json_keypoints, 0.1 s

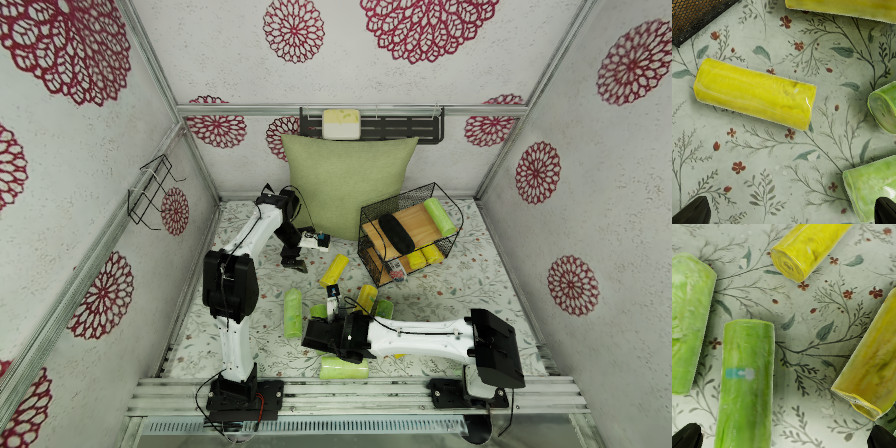R 163 59 118, 57 13 -81, 20 -98 -1, 92. L 359 145 142, -11 -42 -90, -97 24 1, 92. Camera -115 61 898, 63 -1 -78, -1 -100 0
{"right": {"points": [94.1, 43.7, 214.9, 151.9, 114.1, 118.6, 174.2, 4.0, 117.1]}, "left": {"points": [372.4, 194.7, 249.9, 304.8, 158.0, 142.1, 413.7, 131.6, 141.0]}}

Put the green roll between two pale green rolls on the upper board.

{"right": {"points": [88.4, 54.5, 204.3, 144.6, 122.5, 105.3, 165.1, 11.6, 105.0]}, "left": {"points": [372.5, 194.7, 249.8, 304.2, 158.1, 142.1, 414.2, 131.5, 140.8]}}
